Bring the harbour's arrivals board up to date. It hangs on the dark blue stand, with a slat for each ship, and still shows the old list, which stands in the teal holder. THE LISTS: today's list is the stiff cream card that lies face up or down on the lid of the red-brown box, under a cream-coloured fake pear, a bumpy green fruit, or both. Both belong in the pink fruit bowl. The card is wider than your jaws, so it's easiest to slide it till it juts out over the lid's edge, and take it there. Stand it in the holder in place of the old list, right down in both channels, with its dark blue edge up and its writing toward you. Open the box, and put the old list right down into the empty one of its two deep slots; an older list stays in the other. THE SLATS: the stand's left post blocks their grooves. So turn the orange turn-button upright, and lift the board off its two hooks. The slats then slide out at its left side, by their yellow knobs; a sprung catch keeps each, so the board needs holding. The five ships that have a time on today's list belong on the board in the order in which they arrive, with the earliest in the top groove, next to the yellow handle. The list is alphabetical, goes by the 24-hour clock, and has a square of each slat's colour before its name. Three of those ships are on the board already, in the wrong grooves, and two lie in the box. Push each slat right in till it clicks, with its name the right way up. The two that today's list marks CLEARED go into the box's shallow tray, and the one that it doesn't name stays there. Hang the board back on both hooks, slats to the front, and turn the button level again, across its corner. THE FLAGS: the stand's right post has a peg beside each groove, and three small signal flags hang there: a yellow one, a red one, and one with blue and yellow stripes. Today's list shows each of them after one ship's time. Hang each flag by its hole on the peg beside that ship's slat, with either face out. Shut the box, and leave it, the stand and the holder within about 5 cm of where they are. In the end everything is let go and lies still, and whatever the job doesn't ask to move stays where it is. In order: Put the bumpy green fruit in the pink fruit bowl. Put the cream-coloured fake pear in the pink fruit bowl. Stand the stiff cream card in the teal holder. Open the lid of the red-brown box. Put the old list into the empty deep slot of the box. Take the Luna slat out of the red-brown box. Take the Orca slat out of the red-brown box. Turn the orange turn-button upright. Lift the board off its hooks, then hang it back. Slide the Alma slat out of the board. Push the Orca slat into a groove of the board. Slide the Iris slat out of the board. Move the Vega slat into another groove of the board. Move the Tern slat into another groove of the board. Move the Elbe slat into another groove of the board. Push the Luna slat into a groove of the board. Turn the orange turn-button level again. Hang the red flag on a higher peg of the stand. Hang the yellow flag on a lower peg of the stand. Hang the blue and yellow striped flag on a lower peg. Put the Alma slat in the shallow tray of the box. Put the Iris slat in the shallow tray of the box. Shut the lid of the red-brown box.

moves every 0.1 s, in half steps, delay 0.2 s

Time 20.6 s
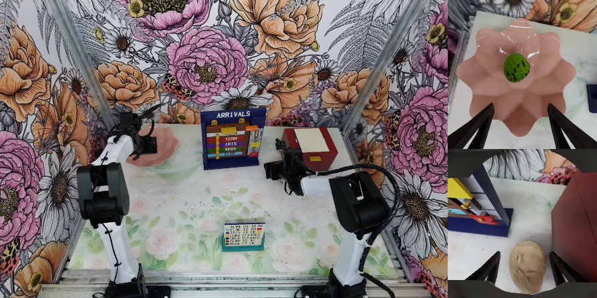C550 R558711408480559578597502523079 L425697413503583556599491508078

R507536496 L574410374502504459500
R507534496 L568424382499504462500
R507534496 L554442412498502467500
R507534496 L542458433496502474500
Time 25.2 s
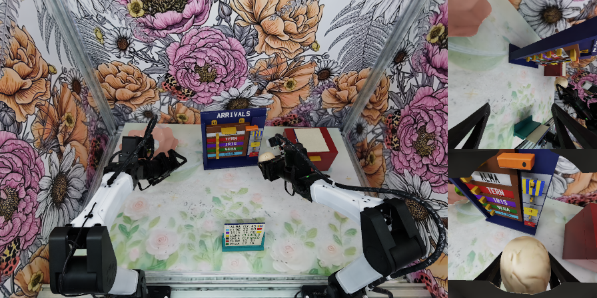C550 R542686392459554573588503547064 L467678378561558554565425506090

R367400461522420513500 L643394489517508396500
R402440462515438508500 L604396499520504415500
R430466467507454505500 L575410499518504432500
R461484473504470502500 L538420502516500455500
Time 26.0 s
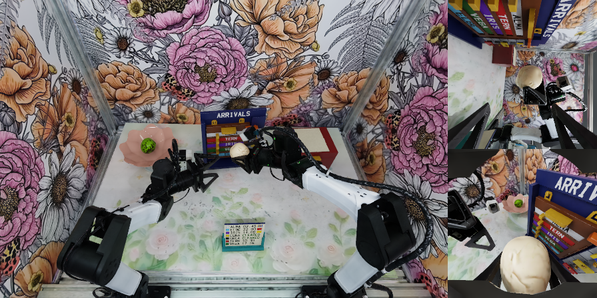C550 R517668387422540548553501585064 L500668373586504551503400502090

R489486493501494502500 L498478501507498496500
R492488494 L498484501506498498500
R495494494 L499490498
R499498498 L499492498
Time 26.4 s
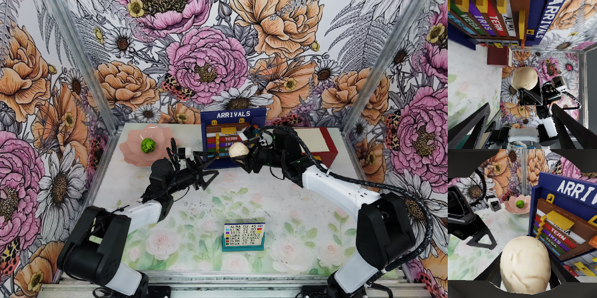C550 R516667387421539547551501586064 L500665374586500552500400500090

L499494498
L499494498
L500496497
hold
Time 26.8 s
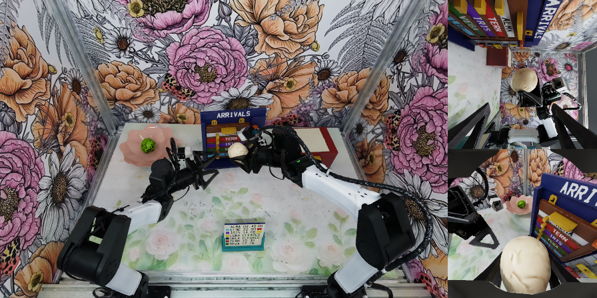C550 R515666386420539546550501587064 L500665374585500552500400499090

hold
hold
hold
L515502508
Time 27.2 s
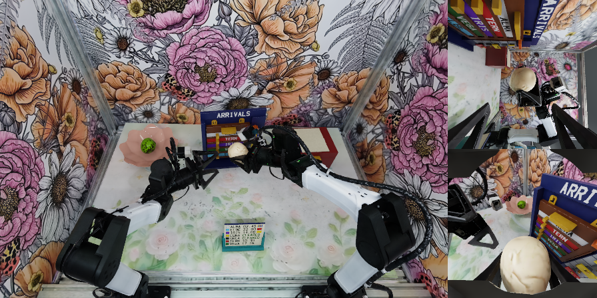C550 R515666386420539546550501587064 L500664374585499552500400498090

L531502518
L557500533
L577500550
L580498558
L575500557
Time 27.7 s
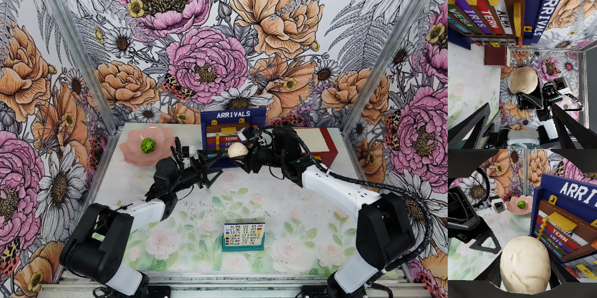C550 R515666386420539546550501587064 L505664375586499551500400498090

L554502548
L539508540
L530512532
L528516526
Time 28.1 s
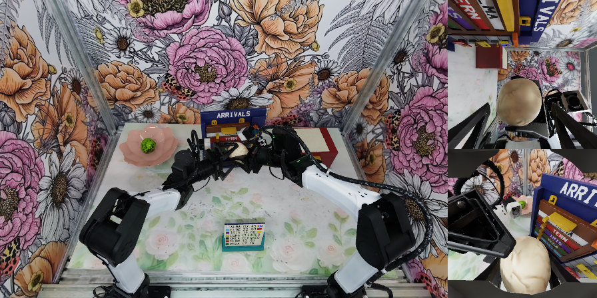C550 R515666386420539546550501587064 L516662382586497551499400496090

L522516520
L516516515
L509514513496500501495
L509514513497500503495
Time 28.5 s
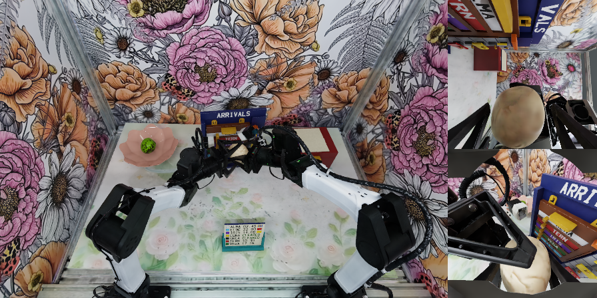C550 R515666386420539546550501587064 L519662384585497552499400496090

L509514513497500503494
L508510509497500503494
L505508503498500501494
L503504500500502500494
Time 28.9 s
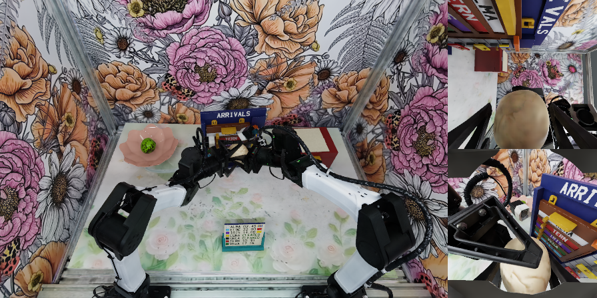C550 R515666386420539546550501587064 L520664385585498552500400497084

L503502500500502500494
L500500500500500500494
L500496500502500499494
L499498498500500500494
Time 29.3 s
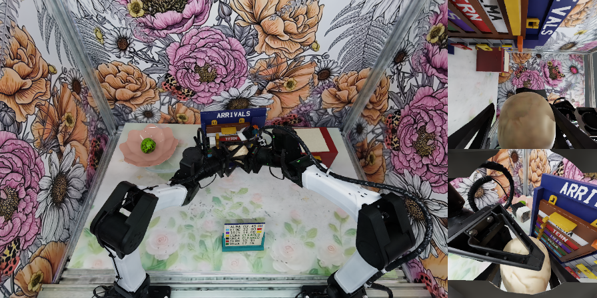C550 R515666386420539546550501587064 L520665386585499552500400499076

L499498498500500500494
L499500498500500500494
L499500498500500500494
L499500498500500500495
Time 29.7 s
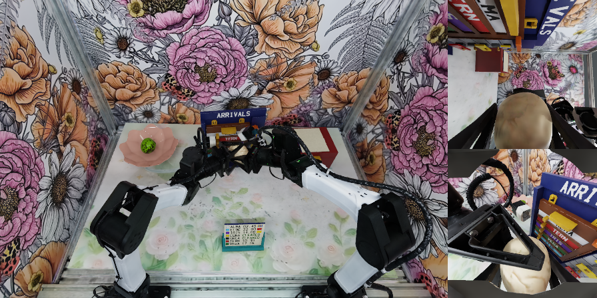C550 R515666386420540546550501586064 L520664386585499552500400498068

L499500498500500500495
L499500498500500500507
hold
hold
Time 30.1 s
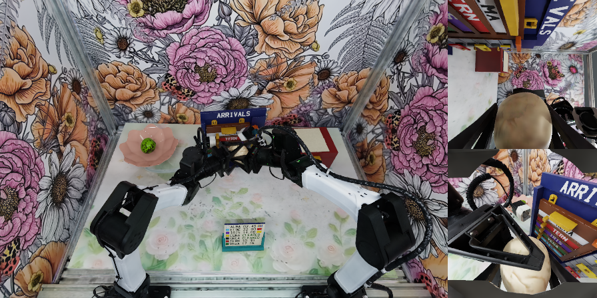C550 R515666386420540546550501586064 L520664386585499552500400498067

hold
R500498500503500500528
R500498500503500500528
R499500498500500500516
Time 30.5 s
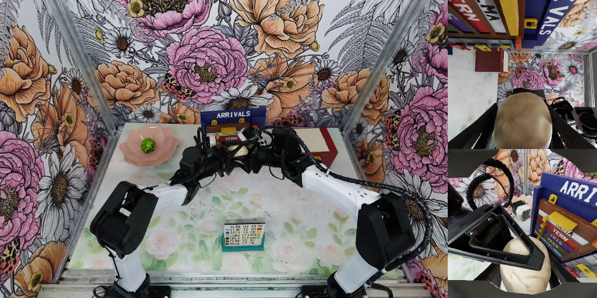C550 R515666386420540546550501586064 L520664386585499552500400498067

R500504497
R503506497
R502506496
R518498490
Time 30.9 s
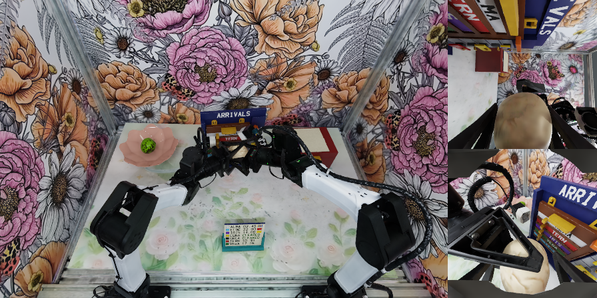C550 R515666386420538546550500586091 L520664386585499552500400498067

R533492483
R562480468499500496500
R587470455
R610482478503496479495 L480502501505506509500
R619504507507494462495 L460504502513510518500
R621536544509492445494 L419508500526524540500
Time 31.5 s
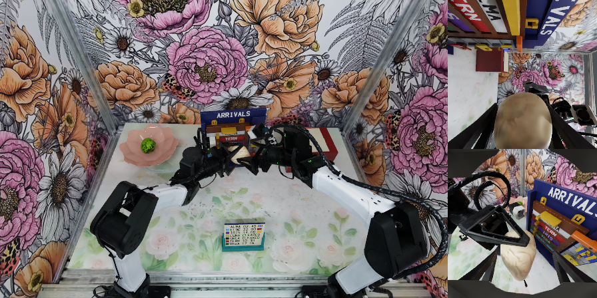C550 R525661385422538549553498585090 L520665386585499552500400498067

R620554564510490434494 L385508501538536557500
R619570572510488428494 L369508494547548571500
R623578574509490424494 L369508485550558578500
R627574576511490423494 L375522470549564582500
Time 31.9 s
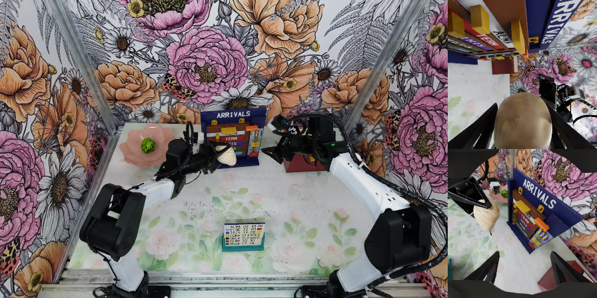C550 R545659395433550555551477583082 L505667389587512547519403488067

R630566579512492422494 L370540458543568584500
R631562580512492422494 L356552454541570588500
R634562580512494422494 L336564461539570595500
R635560582512494422494 L324570466540572600500
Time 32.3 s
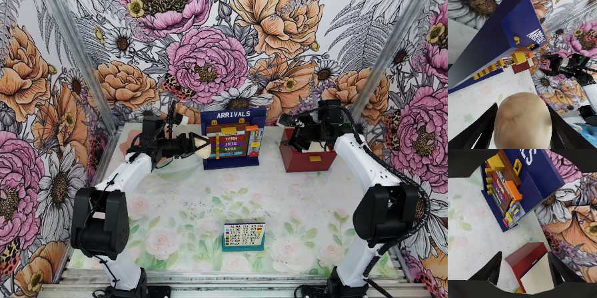C550 R565665411453565560537453580073 L486665392587533537547422458067

R636558584512496422494 L318566468542576606500
R622552575511496430494 L327564482546578610500
R608546568509496437494 L339566493545580612500
R580534550507496452494 L370572513539578608500
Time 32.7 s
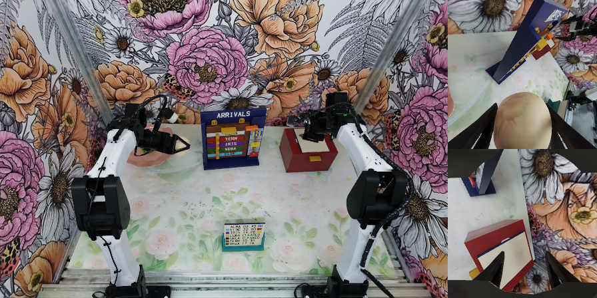C550 R585671426477571567515435574064 L464670395575558530561455435067

R558522537504496465494 L401576532533570601500
R534516521502498477494 L430576562532562593500
R518512511500498487494 L446574588534558589500
R510514505498500494494 L462568619540556587500
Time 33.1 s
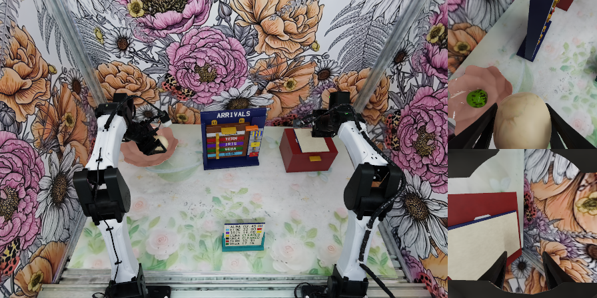C550 R597675434493571570499430571056 L443676403546584529546505412067

R507516502497500497494 L470566641544552586500
R505518503496500498494 L473564651544548583500
R504518502496500498494 L475558655546546582500
R506518500494500500494 L476554633539536567500
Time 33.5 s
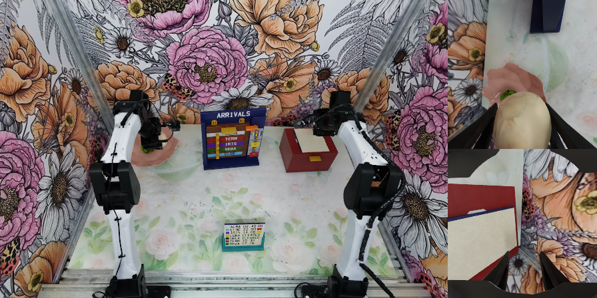C550 R598674434495570571495429570047 L438686420518591537511536407067

R504514499496502501494 L477552609532528554500
R503508497497502500494 L482552578523518536500
R502502496498500501494 L486554561517512523500
R499502496498500501494 L491570542509506513500
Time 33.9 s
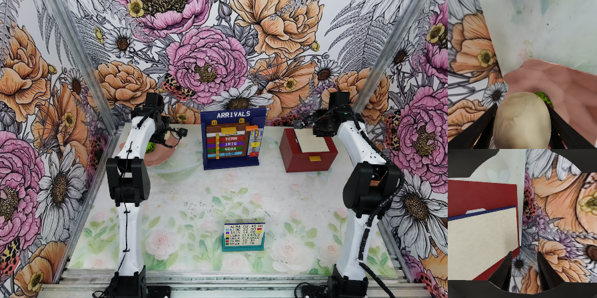C550 R599676435495571570495430571039 L436693438499586552480551416067

R499502496498500501494 L495586531501504507500
R497500497498500501494 L497582521
R497500497498500501494 L499568517
R497500497498500501494 L499556508
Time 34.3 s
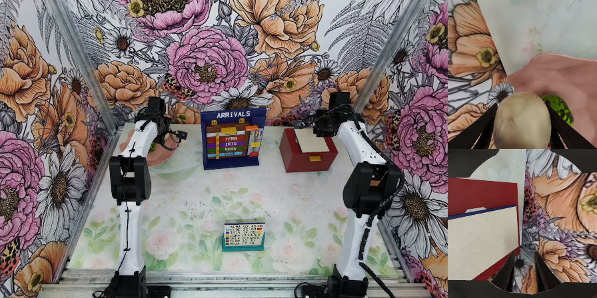C550 R599676435495572570495430571030 L434699444495582557473554420067

R497498500500500500494 L500550506
R497498500501500502494 L500552503
R498496501501500502494 L500548503
R498498501501500502494 L500542503
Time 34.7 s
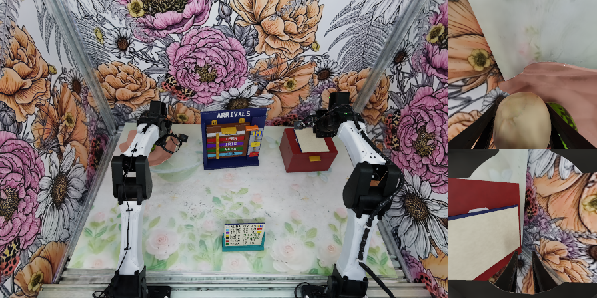C550 R599677434495572569495431572021 L434704445495582557472554420067

R498496501501500502494 L500536503
R498496501501500502494 L501534502
R498496501501500502495 L500536500
R498496501501500502495 L500536497494498500500
